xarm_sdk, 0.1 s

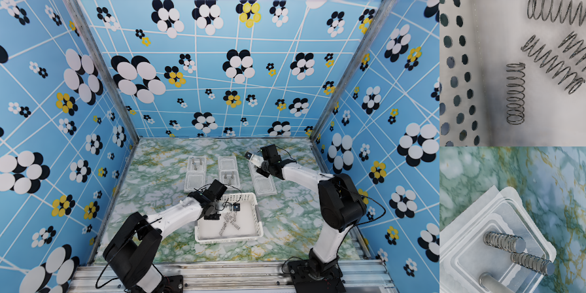R 465 -201 98, 65 -2 -76, 63 -54 55, 15. L 266 58 69, 31 -24 -92, -93 11 -35, 25. Camera -74 84 878, 66 -7 -75, -10 -99 1
right.set_servo_cartesian([464.6, -200.6, 97.8, 144.0, -19.7, 63.1])
right.set_gripper_position(141)
left.set_servo_cartesian([266.1, 57.8, 68.7, -159.4, -10.8, -100.6])
left.set_gripper_position(228)

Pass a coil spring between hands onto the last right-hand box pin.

right.set_servo_cartesian([467.7, -204.8, 99.2, 148.5, -27.9, 51.3])
right.set_gripper_position(0)
left.set_gripper_position(218)
